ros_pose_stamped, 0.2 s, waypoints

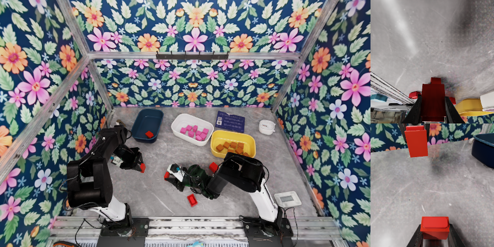R 221 132 29, 32 89 -32, 94 -34 -1, 31. L 238 266 104, -7 -40 -91, 99 -16 0, 31. Camera -152 50 875, 65 0 -76, 0 -100 0
right_pose: {position: {x: 0.2214, y: 0.1323, z: 0.0288}, orientation: {x: -0.667, y: -0.466, z: -0.475, w: 0.336}}
right_gripper: {position: 0.0310}
left_pose: {position: {x: 0.2376, y: 0.2663, z: 0.1040}, orientation: {x: 0.746, y: 0.633, z: -0.159, w: 0.134}}
left_gripper: {position: 0.0312}

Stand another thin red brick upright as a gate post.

right_gripper: {position: 0.0655}
left_pose: {position: {x: 0.2451, y: 0.2396, z: 0.0878}, orientation: {x: 0.771, y: 0.602, z: -0.163, w: 0.128}}
left_gripper: {position: 0.0000}
